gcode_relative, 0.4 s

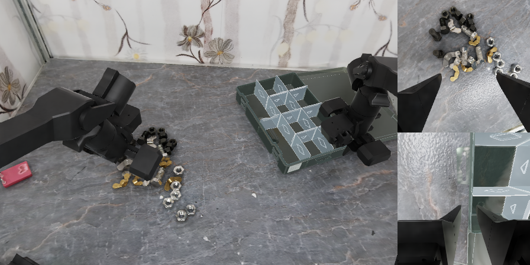R 405 -316 49, 0 0 -100, 91 42 0, 23. L 284 186 116, 32 -13 -94, -39 -92 0, 86. Camera -120 2 701, 64 5 -76, 8 -100 0

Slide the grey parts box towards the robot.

T1 G91 G1 X0.0 Y-0.4 Z-7.2 A0.0 B0.0 C0.0 S22.1
